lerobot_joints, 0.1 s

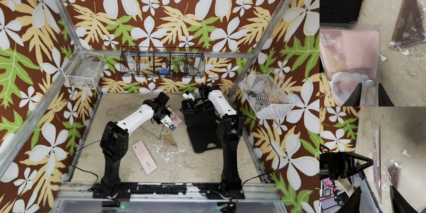R joints 8 134 129 -89 -61 -17, 420 -94 185, -16 86 -49, 27 -44 -86, 45. L joints -35 114 98 -48 10 108, 386 9 140, 26 -37 -89, -51 73 -46, 27. Camera -103 56 882, 63 0 -78, 1 -100 1
{"right_j1.pos": 7.7, "right_j2.pos": 134.5, "right_j3.pos": 128.8, "right_j4.pos": -88.9, "right_j5.pos": -60.8, "right_j6.pos": -16.7, "right_grip.pos": 48, "left_j1.pos": -34.6, "left_j2.pos": 114.0, "left_j3.pos": 98.4, "left_j4.pos": -48.0, "left_j5.pos": 10.4, "left_j6.pos": 108.0, "left_grip.pos": 28}

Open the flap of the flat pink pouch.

{"right_j1.pos": 7.7, "right_j2.pos": 134.5, "right_j3.pos": 128.8, "right_j4.pos": -88.9, "right_j5.pos": -60.8, "right_j6.pos": -16.7, "right_grip.pos": 49, "left_j1.pos": -34.5, "left_j2.pos": 113.2, "left_j3.pos": 99.4, "left_j4.pos": -47.6, "left_j5.pos": 11.9, "left_j6.pos": 109.2, "left_grip.pos": 0}
